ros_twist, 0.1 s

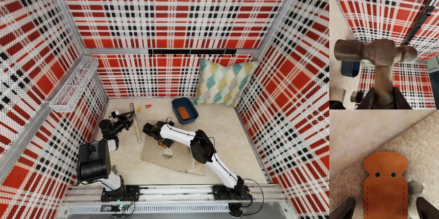R 324 51 37, 36 -27 -89, -60 -80 0, 82. L 394 258 223, 76 -65 2, 4 7 100, 21. Camera -123 75 884, 64 -1 -76, -1 -100 1

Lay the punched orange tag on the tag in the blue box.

right_twist: {linear: {x: 0.002, y: -0.001, z: -0.012}, angular: {x: 0.00, y: 0.00, z: 0.00}}
right_gripper: {position: 0.082}
left_twist: {linear: {x: 0.000, y: 0.000, z: 0.000}, angular: {x: 0.00, y: 0.00, z: 0.00}}
left_gripper: {position: 0.000}
